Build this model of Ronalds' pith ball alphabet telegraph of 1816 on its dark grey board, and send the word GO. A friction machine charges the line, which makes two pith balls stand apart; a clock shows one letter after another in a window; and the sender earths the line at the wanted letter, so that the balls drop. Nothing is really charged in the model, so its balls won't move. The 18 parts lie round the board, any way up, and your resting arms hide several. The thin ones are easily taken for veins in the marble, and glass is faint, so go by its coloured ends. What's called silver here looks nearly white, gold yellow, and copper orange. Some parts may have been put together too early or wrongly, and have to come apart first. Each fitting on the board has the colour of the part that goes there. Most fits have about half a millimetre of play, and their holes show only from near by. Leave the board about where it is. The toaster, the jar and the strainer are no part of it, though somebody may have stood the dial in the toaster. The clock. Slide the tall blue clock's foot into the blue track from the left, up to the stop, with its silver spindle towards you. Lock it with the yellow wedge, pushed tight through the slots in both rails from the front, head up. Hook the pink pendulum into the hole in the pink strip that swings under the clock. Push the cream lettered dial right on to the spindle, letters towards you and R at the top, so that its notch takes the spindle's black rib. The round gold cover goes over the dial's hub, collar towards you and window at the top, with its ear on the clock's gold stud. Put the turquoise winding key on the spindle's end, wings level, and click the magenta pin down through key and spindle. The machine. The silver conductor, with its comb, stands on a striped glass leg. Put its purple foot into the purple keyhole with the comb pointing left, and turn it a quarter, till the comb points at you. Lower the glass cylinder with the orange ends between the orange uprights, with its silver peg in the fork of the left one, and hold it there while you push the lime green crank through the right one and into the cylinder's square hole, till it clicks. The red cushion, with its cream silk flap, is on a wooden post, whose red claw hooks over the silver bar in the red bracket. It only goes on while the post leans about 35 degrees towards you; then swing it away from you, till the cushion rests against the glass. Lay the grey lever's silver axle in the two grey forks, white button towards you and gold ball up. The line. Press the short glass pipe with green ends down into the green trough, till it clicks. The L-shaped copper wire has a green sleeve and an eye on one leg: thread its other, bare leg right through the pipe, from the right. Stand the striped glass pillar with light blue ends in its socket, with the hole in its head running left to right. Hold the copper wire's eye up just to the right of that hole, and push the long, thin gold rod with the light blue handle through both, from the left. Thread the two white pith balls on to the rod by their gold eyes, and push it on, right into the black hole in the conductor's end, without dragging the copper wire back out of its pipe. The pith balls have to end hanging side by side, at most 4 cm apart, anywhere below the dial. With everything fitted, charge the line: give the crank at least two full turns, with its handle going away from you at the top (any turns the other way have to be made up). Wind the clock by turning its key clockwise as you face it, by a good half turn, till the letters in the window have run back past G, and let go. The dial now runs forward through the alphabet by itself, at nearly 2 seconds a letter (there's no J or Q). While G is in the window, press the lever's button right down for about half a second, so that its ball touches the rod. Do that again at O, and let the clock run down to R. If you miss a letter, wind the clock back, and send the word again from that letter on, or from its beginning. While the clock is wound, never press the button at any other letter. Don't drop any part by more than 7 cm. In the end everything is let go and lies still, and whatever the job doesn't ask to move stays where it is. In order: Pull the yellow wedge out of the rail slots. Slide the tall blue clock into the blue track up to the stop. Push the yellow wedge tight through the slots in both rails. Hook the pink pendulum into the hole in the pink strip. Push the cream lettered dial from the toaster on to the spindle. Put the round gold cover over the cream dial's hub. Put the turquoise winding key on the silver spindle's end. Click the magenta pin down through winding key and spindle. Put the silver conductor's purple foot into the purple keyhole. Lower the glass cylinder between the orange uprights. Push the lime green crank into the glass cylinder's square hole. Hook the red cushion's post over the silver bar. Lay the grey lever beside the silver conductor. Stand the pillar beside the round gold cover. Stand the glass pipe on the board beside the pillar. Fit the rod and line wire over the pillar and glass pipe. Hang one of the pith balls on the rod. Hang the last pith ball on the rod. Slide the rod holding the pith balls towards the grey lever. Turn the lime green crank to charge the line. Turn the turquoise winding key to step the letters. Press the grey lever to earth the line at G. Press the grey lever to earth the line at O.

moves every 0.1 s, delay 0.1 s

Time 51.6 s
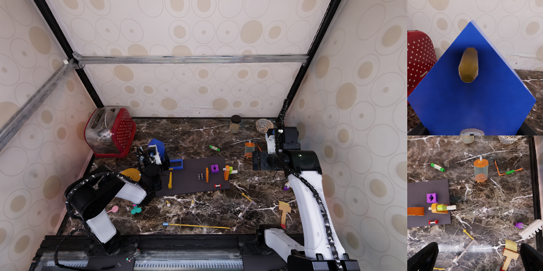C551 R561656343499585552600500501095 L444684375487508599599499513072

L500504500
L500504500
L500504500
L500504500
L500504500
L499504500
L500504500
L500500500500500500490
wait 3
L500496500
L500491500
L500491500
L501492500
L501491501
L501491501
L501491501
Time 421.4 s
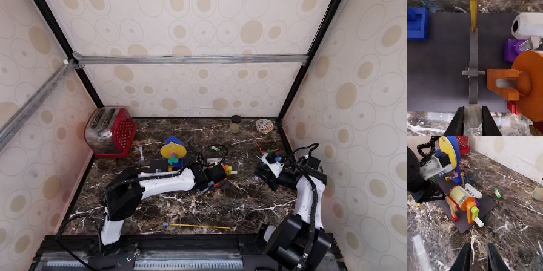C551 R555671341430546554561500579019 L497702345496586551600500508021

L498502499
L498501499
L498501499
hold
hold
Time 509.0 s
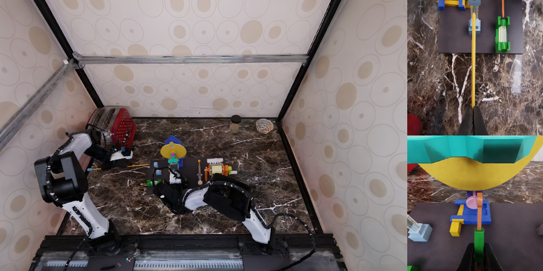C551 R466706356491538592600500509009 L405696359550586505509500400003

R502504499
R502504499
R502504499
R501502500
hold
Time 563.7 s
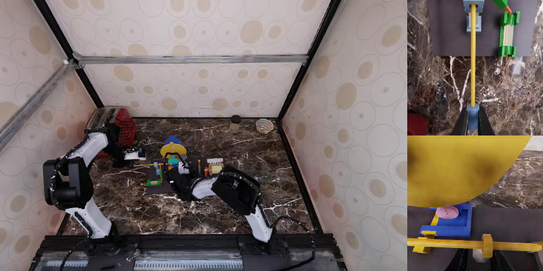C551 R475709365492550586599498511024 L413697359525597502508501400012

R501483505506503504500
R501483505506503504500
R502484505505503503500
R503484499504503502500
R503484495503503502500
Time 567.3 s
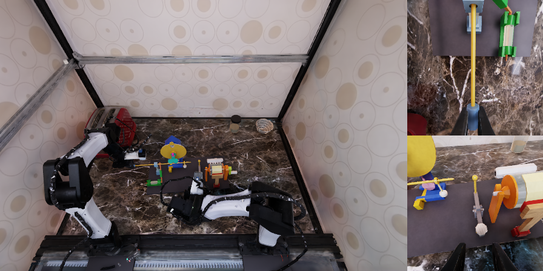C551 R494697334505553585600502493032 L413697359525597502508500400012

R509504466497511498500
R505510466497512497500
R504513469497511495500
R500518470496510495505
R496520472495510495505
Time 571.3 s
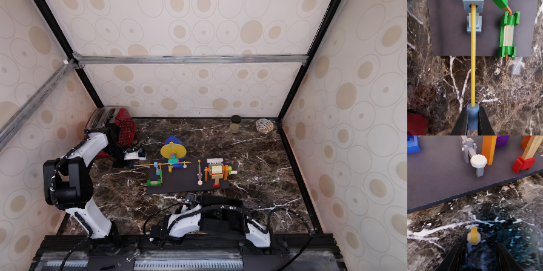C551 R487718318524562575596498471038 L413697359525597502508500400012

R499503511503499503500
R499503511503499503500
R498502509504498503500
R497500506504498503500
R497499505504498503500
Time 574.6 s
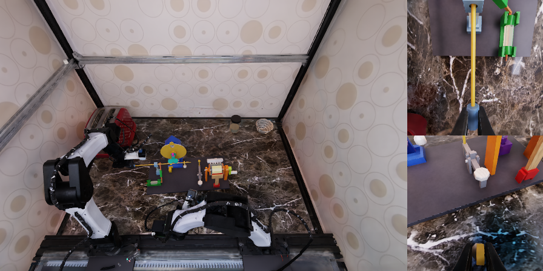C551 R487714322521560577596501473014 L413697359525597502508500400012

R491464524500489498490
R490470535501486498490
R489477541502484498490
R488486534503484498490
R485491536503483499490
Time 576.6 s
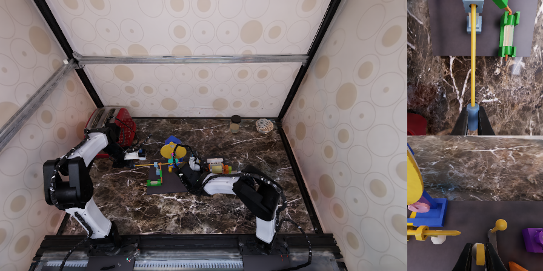C551 R488704363495561579600498508015 L413697359525597502508500400012

R489505512502499503490
R488502510502498503490
R486501508502498504490
R486499508502498504490
R486499508502499504490
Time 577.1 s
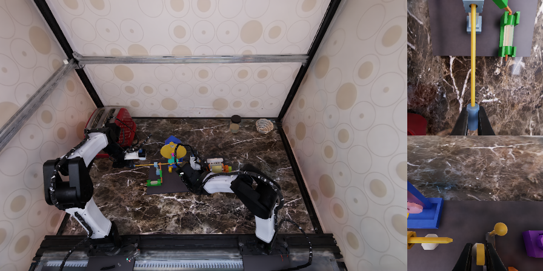C551 R489706364496562579600497508015 L413697359525597502508500400012

R487499508502499504490
R487500507502499504490
R490501505502499503490
R493500503
R495498502
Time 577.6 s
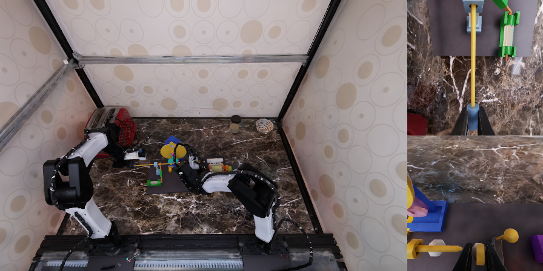C551 R487706366494561579600499508015 L413697359525597502508500400012

R497498501
hold
hold
hold
hold
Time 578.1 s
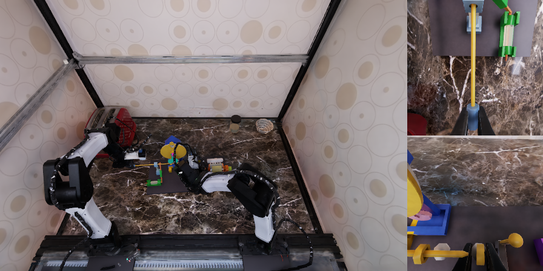C551 R486705366493560580600501508015 L413697359525597502508500400012

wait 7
R499503498
R498505497499499499490
R498505497
R498502498
R498501498
R498500498
R498500498
R498500498
R498500498
R498500499
hold
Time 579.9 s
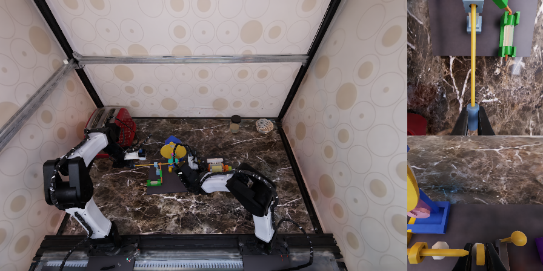C551 R485707366493560580600500509015 L413697359525597502508500400012

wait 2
R498500500
R497499501
R496500501
R495499501
R495498501
R497497500
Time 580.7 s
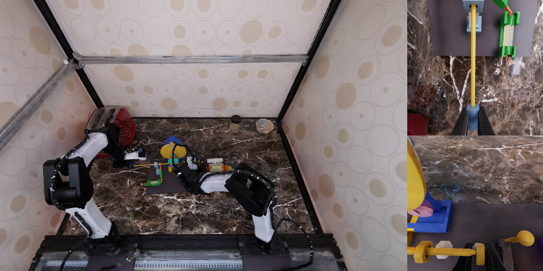C551 R484707366493560579600499510015 L413697359525597502508500400012

R496497500
R496497501
R494497500
R492497500
R492497500
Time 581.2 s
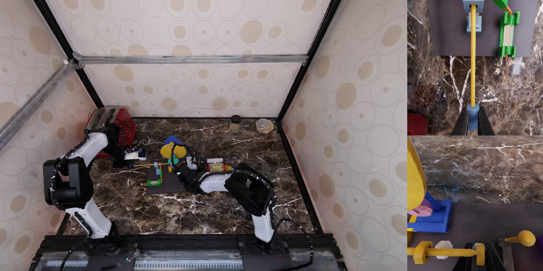C551 R484707366494561579600498509015 L413697359525597502508500400012

R492496500
R495495501
R497495502
R498495503
R498495503
R498495503
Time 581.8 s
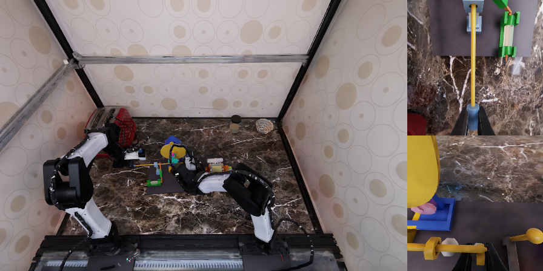C551 R483708365493561579599498510015 L413697359525597502508500400012

R498495503
R499496502
R499497502
R499497502
R499497501
R499497501
R499497501
R499498501
R500498501
R500498501
R500498501
R500498501
R500498501
R500498501
R500498501
R500498501
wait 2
R497498501
R494497501
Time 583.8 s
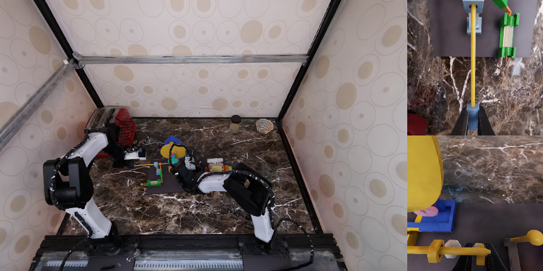C551 R482707365493561579600499509015 L413697359526597502508500400012

R492497501
R494498500
R496499499
R497500499
R497500499
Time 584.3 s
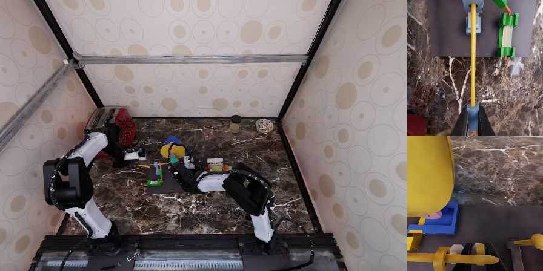C551 R481706366492561579600500509015 L413697359526597502508500400012

R498500499
R498500499
R498500498
hold
hold
hold
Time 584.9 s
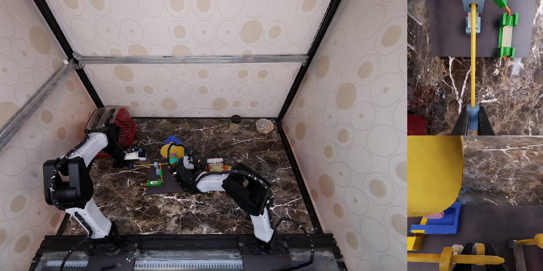C551 R480706366492560579600500509015 L413697359526597502508500400012

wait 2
R505501501
R509502502
R513502503
R516502503
R516502501
R519501501
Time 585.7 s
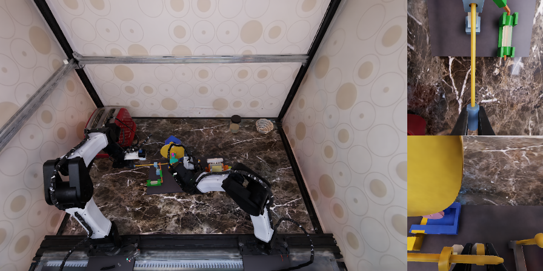C551 R481707366492560580600500509015 L413697359525597502508500400012

R519500500
R519499500
R516499500
R512500499
R510503497498498500490 L502499500
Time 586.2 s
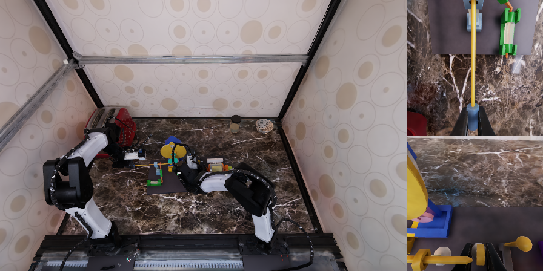C551 R484705367493558581600501508015 L412697359524597502508500400012

R510507495497498498490 L502499500
R511508495496498498490 L502499500
R510507495496498498490 L502499500
R508507496496498498490 L502499500
R504505496497498499490 L502499500
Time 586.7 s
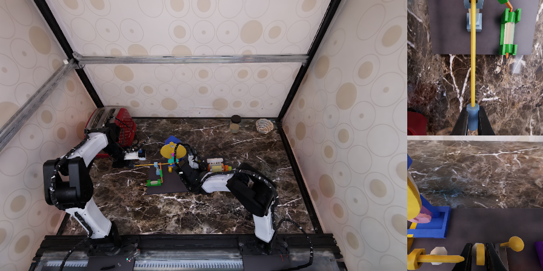C551 R486705367493558581600501508015 L412697359524597502508500400012

R502505497497498499490 L502499500
R502504497 L502499500
R501502499 L502499500
L502499500
hold
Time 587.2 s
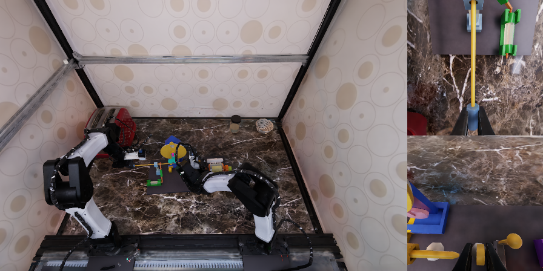C551 R487706366491560579599501510015 L413697359524597502508500400012

hold
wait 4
R497499499
R495499498
R493499497501501500490
R492499498
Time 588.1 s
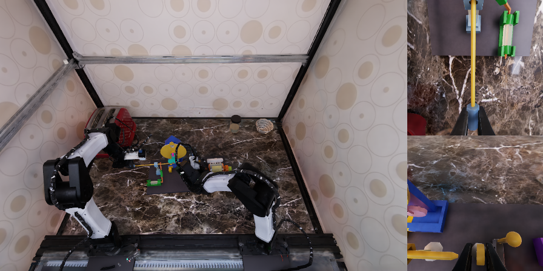C551 R487707366492561579599500510015 L413697359525597502508500400012

R492498499
R494498500
R497500500
R497501500
R497501501502502499490
R497500501502502499490
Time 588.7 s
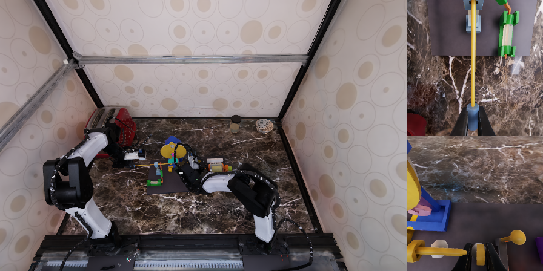C551 R486706366491561579599500511015 L413697359525597502508500400012

R497501501
R499504500
R501506500
R501505499
R501503500
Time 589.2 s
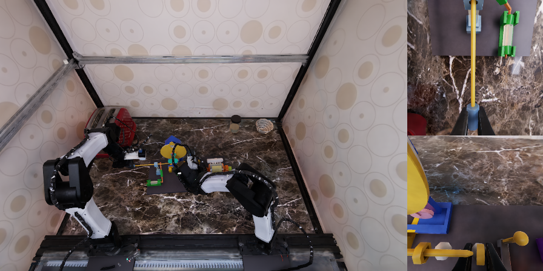C551 R485706366493560580600500509015 L413697359525597502508500400012

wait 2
R498500499
R497499499
R495498499
R494498499
R496499499
R495499499
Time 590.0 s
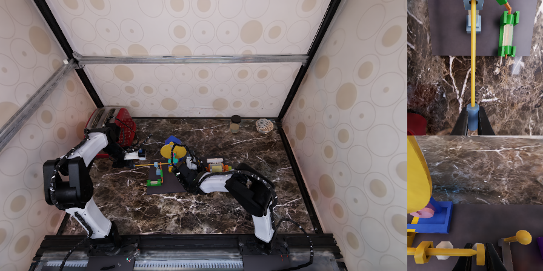C551 R484706366494560580600499508015 L413697359525597502508500400012

R495499499
R494498499
R492498499
R490498499
R490499499
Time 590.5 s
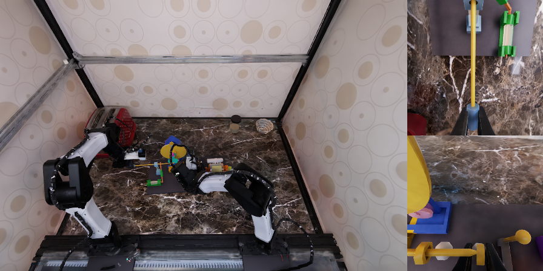C551 R484706366496560580600498507015 L413697359525597502508500400012

R491498498500498502490
R491498498499497503490
R491498498499497503490
R491498498499497503490
R491498498499497503490
R491498498499497502490
R492498498499497502490
R492498498500498502490
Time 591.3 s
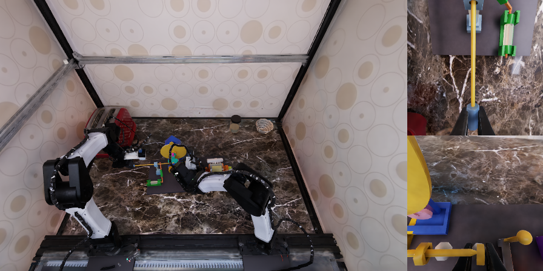C551 R484706366497560580600497506015 L413696359525597502509500400012

R493498499500498502490
R493498499
R494498499
R494498499
R499498500
R502499501500500501490
R505500501500500500490
R506500501
R508500502
R511500502
R514500502
R515499502
R515499502 L502500500
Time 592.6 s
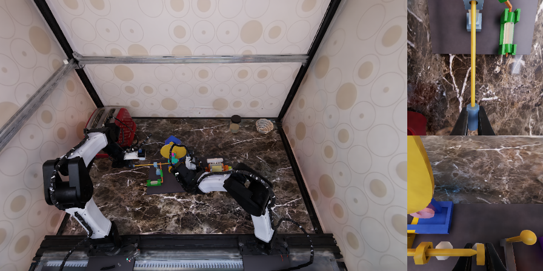C551 R484707366495560580600499508015 L412697359524597502508500400012

R516498502
R515498502
R515499502500502498490
R515498502500502498490
R514498502500502498490
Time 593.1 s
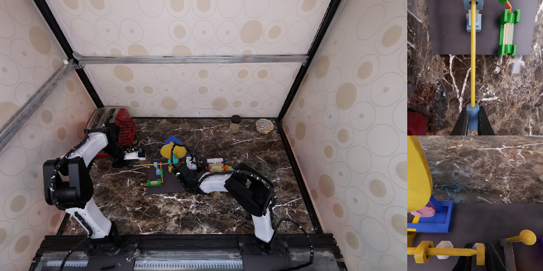C551 R484707366493561579600500509015 L413697359524597502508500400012

R512500502501503498490
R510500502501503498490
R509501502501503498490
R508500502501503498490 L498500500
R507500502501503498490 L498500500
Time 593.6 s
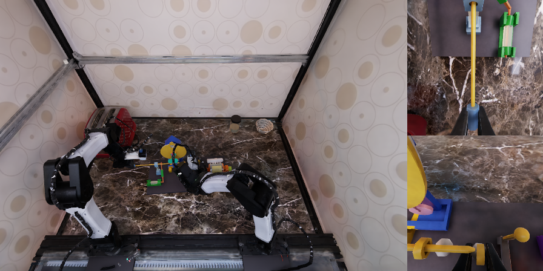C551 R485707365492561579599500510015 L413697359525597502508500400012

R505499502501503498490
R504499501
R503500501
R502500500
hold
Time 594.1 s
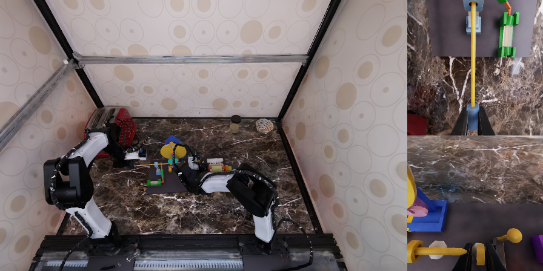C551 R487706366495560580600498508015 L413697359525597502508500400012

hold
hold
R498499501
R498499501
R498499501
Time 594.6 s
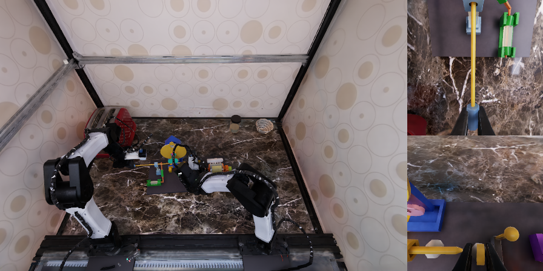C551 R487707365496561579600497507015 L413697359525597502508500400012

R498499501
hold
hold
hold
hold
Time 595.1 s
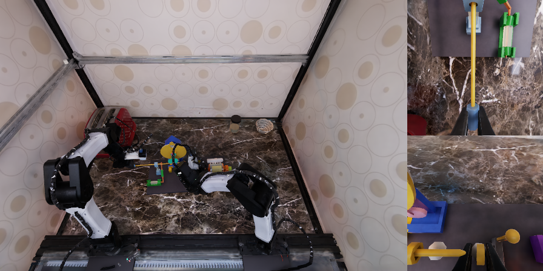C551 R487706366496560580600498507015 L413697359525597502508500400012

hold
R497500500500499502490
R495498501500498503490
R495498501500498503490
R495498501500498502490
R496499500500498502490
R496499500500498502490
R496499500
R496499500
R496499500
R497499500
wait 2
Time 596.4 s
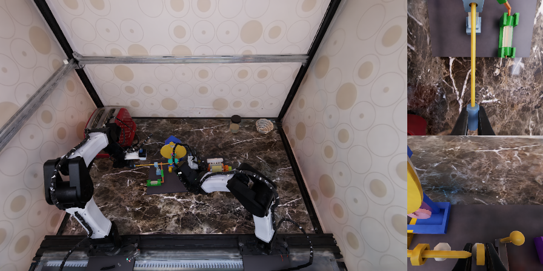C551 R485706366493560580600500508015 L413697359525597502508500400012

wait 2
R499500499
R497500497
R495500497
R494500498
R494500499
R495501498
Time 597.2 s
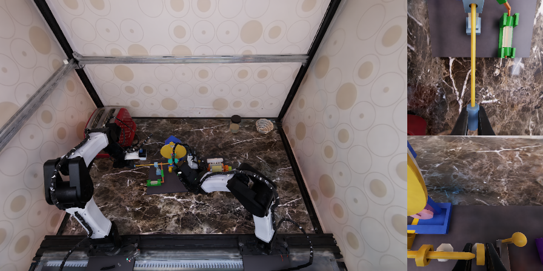C551 R485705366493560580600500509015 L413697359526597502508500400012

R496503497
R496503497
R494504496
R492504496
R492504497
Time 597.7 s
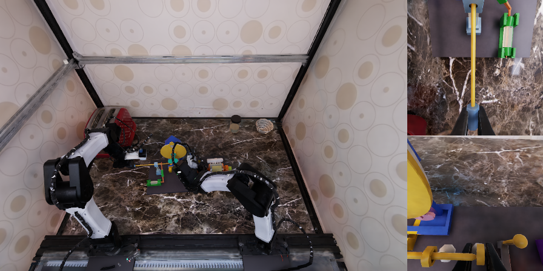C551 R484705366493560580600500509015 L413697359526597502508500400012

R493504498
R495505498
R495505498
R495505498
R496504499
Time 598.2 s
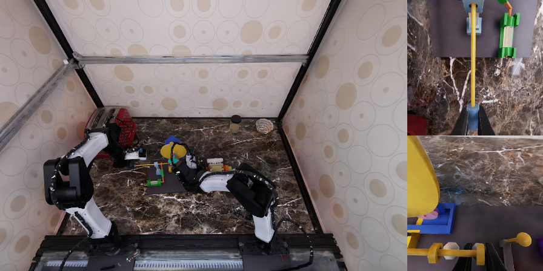C551 R483705366492560579600500509015 L413697359526597502508500400012

R500504500
R503503500
R504503500
R503503500
R503503500
